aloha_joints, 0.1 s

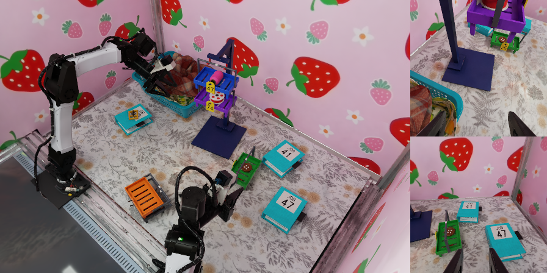R joints 28 24 20 -7 33 6, 252 -274 228, 98 -9 -17, -10 -100 0, 29. L joints 0 111 99 -53 52 52, 443 180 217, 27 -78 -56, -91 -39 10, 69. Camera -173 -534 1025, 49 43 -76, 65 -76 -1
[-0.001, 1.943, 1.736, -0.927, 0.901, 0.908, 0.72, 0.497, 0.417, 0.342, -0.123, 0.578, 0.103, 0.31]

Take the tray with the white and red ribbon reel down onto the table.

[-0.037, 1.953, 1.744, -0.667, 1.154, 0.795, 0.72, 0.497, 0.417, 0.342, -0.123, 0.578, 0.103, 0.32]
